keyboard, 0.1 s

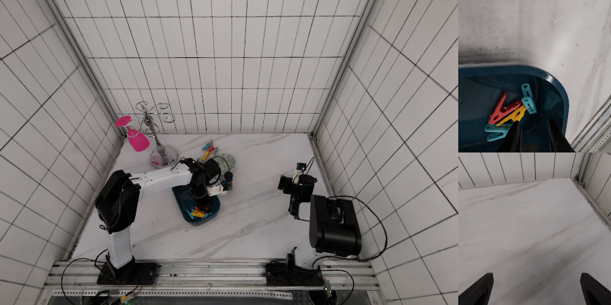R 286 788 520, 7 44 89, 99 7 -11, 93. L -99 796 377, 15 98 -15, 47 -20 -86, 27. Camera 870, -1 76 65, 100 1 0

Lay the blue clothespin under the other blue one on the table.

L> a1 f5 s2
